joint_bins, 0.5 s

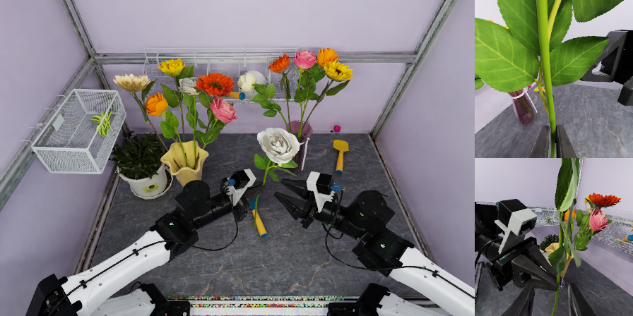R joints 43 49 40 14 -19 -4, 209 -41 357, 48 87 9, 87 -49 7, 37. L joints -43 61 43 15 16 11, 242 8 317, 51 -86 -5, -85 -49 -17, 4. Camera -139 64 889, 64 0 -77, 0 -100 0

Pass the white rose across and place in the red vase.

128 143 134 140 128 133 103 128 128 128 128 129 128 0
